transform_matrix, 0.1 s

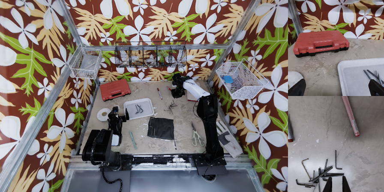R 480 -172 76, 16 1 -99, 11 -99 1, 13. L 345 290 125, 98 1 -18, 2 -100 3, 94. Camera -118 114 892, 61 -1 -79, -5 -100 -2
right matrix: 0.982 0.105 0.157 0.480 0.106 -0.994 0.007 -0.172 0.157 0.009 -0.988 0.076; gripper: 0.013
left matrix: 0.178 0.020 0.984 0.345 0.031 -0.999 0.014 0.290 0.984 0.028 -0.179 0.125; gripper: 0.094

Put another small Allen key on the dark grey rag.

right matrix: 0.983 0.116 0.143 0.478 0.114 -0.993 0.022 -0.171 0.145 -0.005 -0.989 0.074; gripper: 0.012
left matrix: 0.178 0.019 0.984 0.345 0.031 -0.999 0.014 0.289 0.984 0.028 -0.178 0.125
